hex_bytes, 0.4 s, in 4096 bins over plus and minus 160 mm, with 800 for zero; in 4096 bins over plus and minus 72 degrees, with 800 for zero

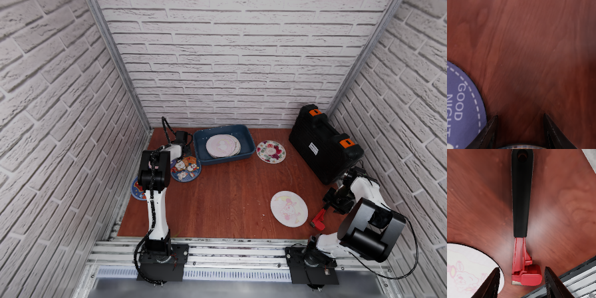R 495 810 309, 0 100 0, 71 0 -70, 48. L -241 872 666, -16 82 54, 96 -1 29, 50. Camera 886, 1 78 63, 100 -1 0

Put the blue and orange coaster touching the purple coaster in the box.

7957A88247978305514436D67E27C08087B17FA7B6
